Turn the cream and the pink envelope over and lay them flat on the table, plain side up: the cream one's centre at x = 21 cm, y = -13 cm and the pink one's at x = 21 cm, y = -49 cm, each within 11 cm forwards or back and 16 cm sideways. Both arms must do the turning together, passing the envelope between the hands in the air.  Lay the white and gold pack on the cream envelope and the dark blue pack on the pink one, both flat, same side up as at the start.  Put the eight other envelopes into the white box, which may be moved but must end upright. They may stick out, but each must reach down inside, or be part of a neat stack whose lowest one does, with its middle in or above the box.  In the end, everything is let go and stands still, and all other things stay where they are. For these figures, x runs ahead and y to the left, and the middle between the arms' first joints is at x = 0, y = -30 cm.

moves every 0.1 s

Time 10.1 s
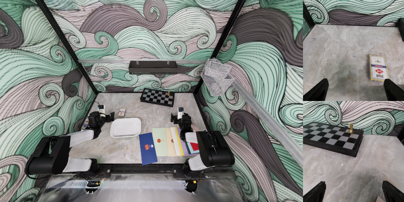C550 R556676365498534594600496503091 L409673364502544590600494501091

L505511493489503507500
L509522486479507514500
L523514483473515520460
L535498483473522523460
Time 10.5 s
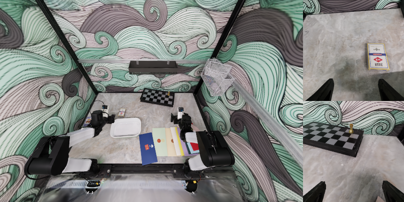C550 R556676365498534594600496503091 L414677361504560580600504492063

L544488474472529526469
L547488462471534528490
L544497444468538531495
L539502432466542533500
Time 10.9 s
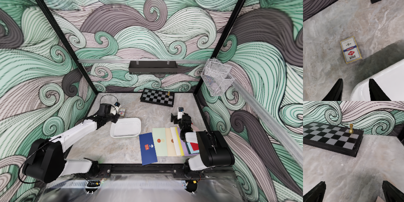C550 R556676365498534594600496503091 L432670355513578562587522455043

L531504424467544535500
L525503421468546535500
L518507422470547534500
L513510424472548533500
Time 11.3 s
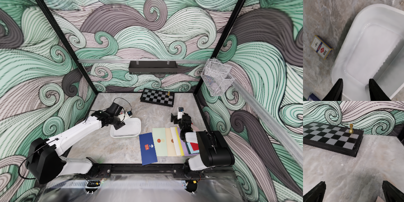C550 R556676365498534594600496503091 L445669336510593535547526416043

L507515434475543529500
L505516444479537525500
L503512463486523514500
L504506478491512505500
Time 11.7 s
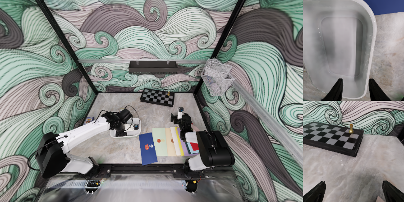C550 R556676365498534594600496503091 L451673322500599517510517402043

L500501489495504501500
L499500492496502501500
L498500493496501501500
L498500493496501501500
L497500493496501501500
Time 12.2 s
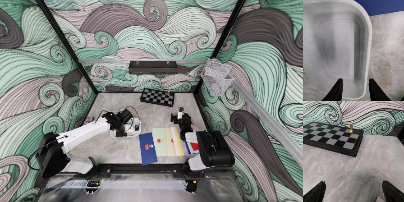C550 R556676365498534594600496503091 L451674321500599516508516402043

L498500493497501501500
L498500494497501501500
L498499495
L498499497
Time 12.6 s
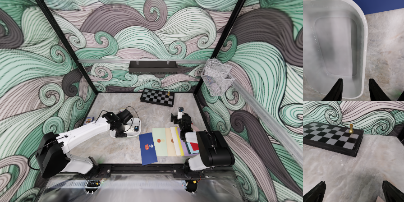C550 R556676365498534594600496503091 L450674320499599513507513401043

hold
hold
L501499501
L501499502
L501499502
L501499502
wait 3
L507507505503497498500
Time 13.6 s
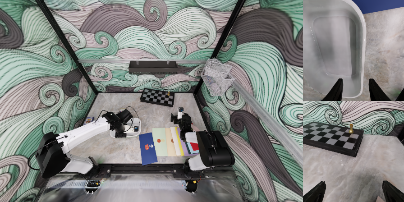C550 R556676365498534594600496503091 L450674320499599513507513401043

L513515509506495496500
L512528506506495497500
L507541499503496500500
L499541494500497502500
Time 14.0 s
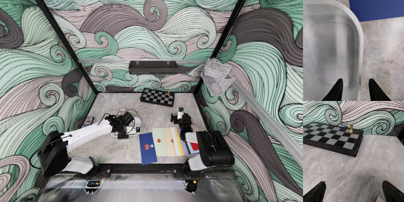C550 R556676365498534594600496503091 L453681320502599515510515402043

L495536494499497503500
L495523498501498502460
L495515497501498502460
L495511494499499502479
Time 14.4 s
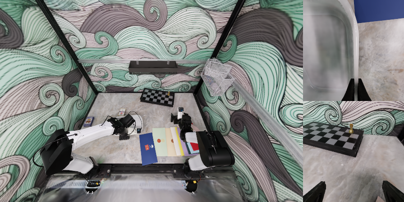C550 R556676365498534594600496503091 L454685322502598521510520403005

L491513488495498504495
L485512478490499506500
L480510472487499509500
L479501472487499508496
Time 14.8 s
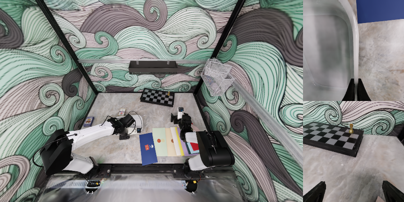C550 R556676365498534594600496503091 L454685322501598521511520403005

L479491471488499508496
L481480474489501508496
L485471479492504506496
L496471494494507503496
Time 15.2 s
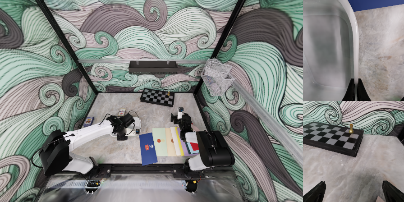C550 R556676365498534594600496503091 L451680317496599512508512401005

L508474512496508500496
L523483530496511498496
L533494540495512498496
L536502546495514500496
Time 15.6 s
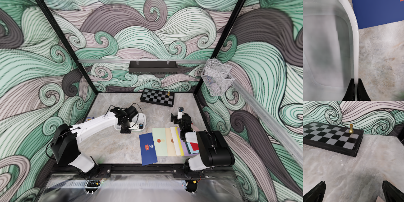C550 R556676365498534594600496503091 L460674328500600509498509400005

L536503548496514500496
L535501550497514501496
L533499550497514501496
L529500546496513502496
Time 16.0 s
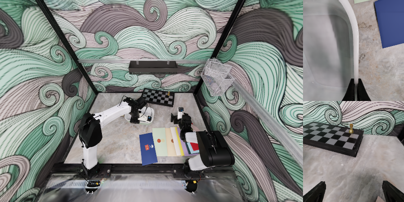C550 R556676365498534594600496503091 L475675346502600508485508401005

L525501541496512502496
L522502537498510501496
L522503535500508500496
L522509534505505498496
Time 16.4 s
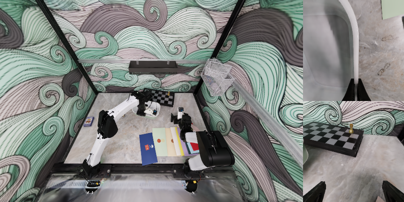C550 R556676365498534594600496503091 L486675361506599510475511404005

L522515535509502495496
L509523518505501498496
L502525508502500500496
L498525503
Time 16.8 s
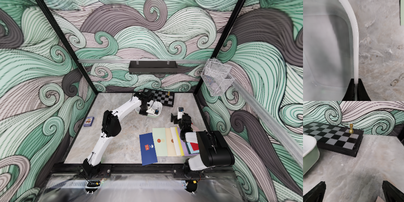C550 R556676365498534594600496503091 L489681365507599512474513404005

L497520502
L497511503502499502496
L500500500500500500496
L500500500
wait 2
R500508497496501502500 L496501494497500502530
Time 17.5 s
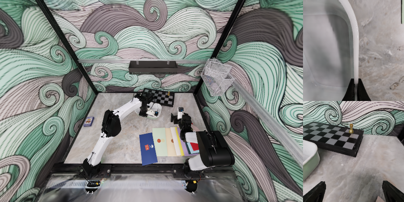C550 R556676365498535594600496503091 L488684364506599510474511404008

R500515494492501504500 L491502489495501504530
R484529489483498508500 L491494487492497502522
R469539486476495511500 L493487487490494499500
R444544476466491514460 L511467505496484485500
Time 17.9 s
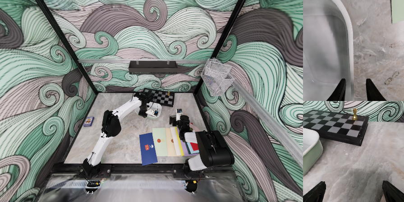C550 R551685362494549587600503506082 L488680363507599508475509404034

R428544470461489515460 L525456521501476473500
R425541455455490513460 L523467516495465468510
R429540440451493509460 L518477507487458465510
R442535423448496502460 L512479496480455463506
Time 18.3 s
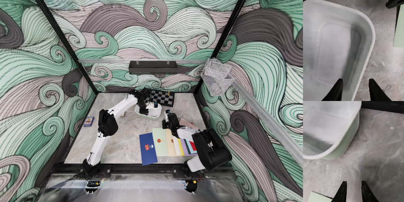C550 R525694351474575561597519517014 L491675365528596506509503400043

R451529411447498496476 L512473495478454459500
R467519401448500488495 L511471492476456458500
R480510394450502482500 L508472488474458457500
R490497398457502479500 L503475480470461458500
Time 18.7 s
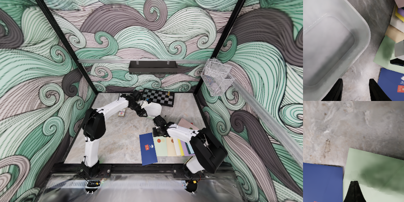C550 R508697325477595522597520516000 L487674359556583500548468419044

R496488403463501477500 L499478473467465459500
R492491433477500484500 L494479464466470460500
R484498460488499492500 L490480457465474461500
R502510479494501491500 L484482447464479463500
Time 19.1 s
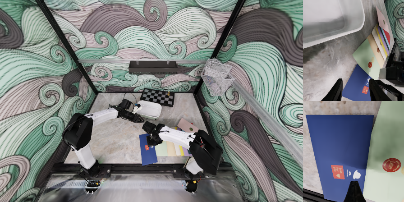C550 R501694306487599501598512518000 L480676343579561496555427459044

R518515488496501489500 L481483441465484465500
R520511494497502490500 L479488439470488469500
R518508495498501491500 L478494438475492473500
R513505496498501493500 L487508449481496482500
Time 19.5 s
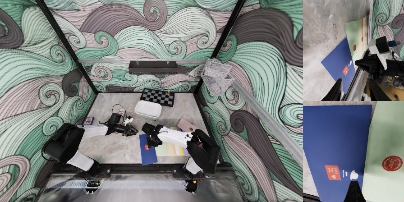C550 R503696305491600500598509518000 L470681321592539492539408499044

R511504496498501494500 L497520460486499489500
R511504496498500494500 L502518482494500495500
R511504496498500494500 L501517494498499499500
R509503496498500495500 L501506500
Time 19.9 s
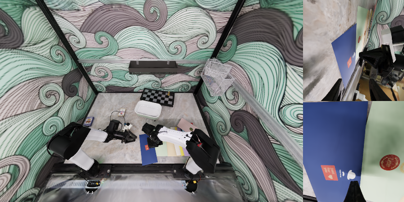C550 R504697304494600499598506518000 L468687315593534490535407510044

R506502497499500497500 L501502500
R504501499 L500502499
R501500500 L500503498
L500503497
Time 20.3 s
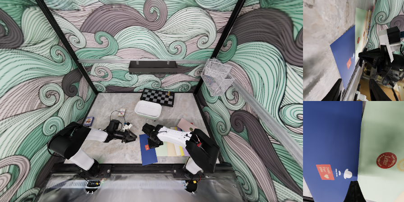C550 R506697304496600499598504517000 L469687315594534491535407508044

L500503497
L500503497
L500503498
L500502499
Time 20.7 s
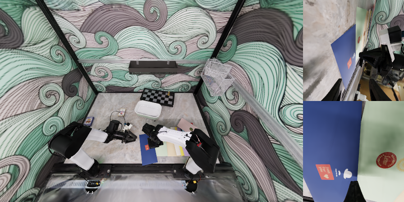C550 R506697304496600499598504517000 L469688315594534491535407508044

hold
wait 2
R501505501500503500500 L501501501
R502510501500506500500 L503501502
R502513501500505500500 L506503503
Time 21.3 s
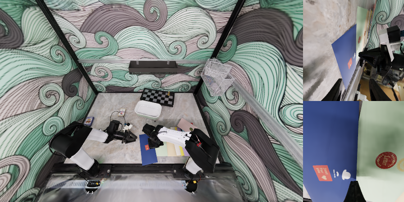C550 R507699303497600498599503516000 L469688314594534490535407508044

R501513501501504501500 L508504504501501500500
R496512502501502503500 L509505506
R493512502502501504500 L510504508502502499500
R489510501500499509500 L511502509502502499500
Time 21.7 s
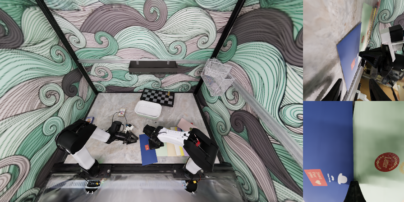C550 R507701303497600498599503514000 L471691314593535488536407510044

R484509502499498515500 L511501510503502499500
R485508502499497521500 L509500508
R485506502498496524500 L506500506
R488506502499496525500 L504498506
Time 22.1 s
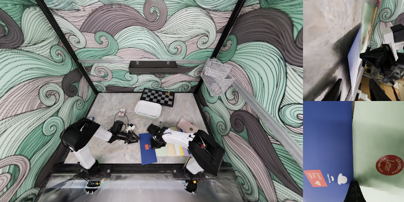C550 R506701303481598496597520512000 L473693314593535486536407508044

R490505502499496524500 L503497506
R496507501499497520500 L503497506
R502508501499498515500 L502497505
R502508500500498509500 L502498505
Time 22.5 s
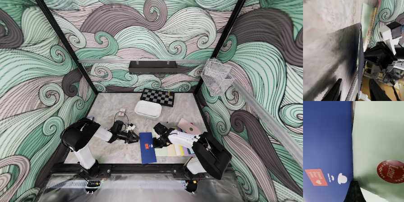C550 R506702303463593494592538510000 L473692315593535487536407508044

R502508500501498504500 L502498505
R502508500502498500500 L502498504
R503508500502498499500 L501499502
R504508499502498498500
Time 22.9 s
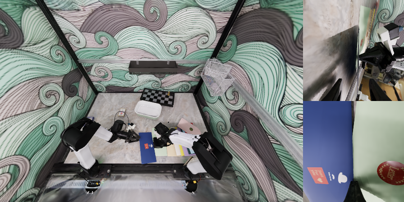C550 R505702303458590493590543511000 L474692316593534487535407507044

R504508499501498498500
R505508499501499498500
R505508499501499498500
R505508499501499498500
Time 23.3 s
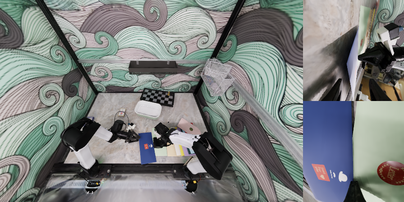C550 R505702304458590493590543511000 L474692316593534487535407507044

R504508499501499497500
R505508499501499497500
R505508499501499497500
R505508499501499497500
R505508499501499497500 L506499505500498500500
R505508499501499497500 L512498510501496501500
R505508499501499497500 L521497509501496500500
R505508499501499497500 L526497506501496500500
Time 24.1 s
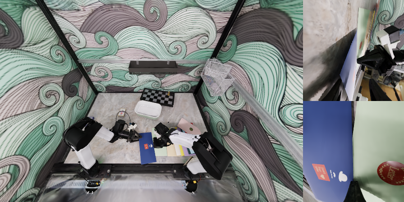C550 R505702304457590493590543511000 L478692317593535489536407507044

R505508499501499497500 L526498501501498499500
R505508499501499497500 L524498498500499499500
R511507497500500493500 L516498500501499499460
R518507495499502489500 L510498502501499499460
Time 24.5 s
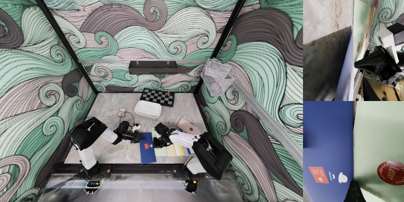C550 R505702304458590494590543511000 L485693314593536487537407508013

R528500494498501484500 L504498503501499499477
R537493494498501480500 L502496503
R545481499501500474500 L500487500501502495500
R546469507505499472500 L499480497501504491500
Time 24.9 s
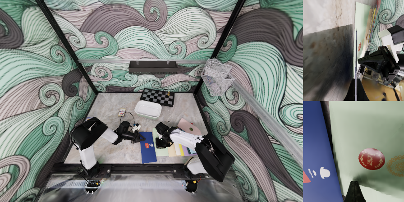C550 R515700302475597492596525509000 L486692315593535488536407508002

R544470524507502475500 L493467497502504486499
R545478535507505477500 L487456497503504482499
R544493530504507482500 L479461522506490487499
R537502521501507486500 L477468547509477493499
